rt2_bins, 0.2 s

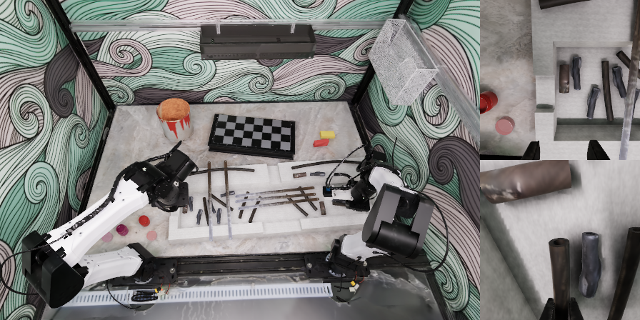R 196 -388 42, 4 1 -100, 98 -21 4, 9. L 183 198 156, 28 1 -96, 4 -100 0, 36. Camera -180 21 918, 55 -3 -83, -4 -100 1

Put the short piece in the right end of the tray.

0 127 128 125 129 130 128 255 128 128 128 128 128 128 157
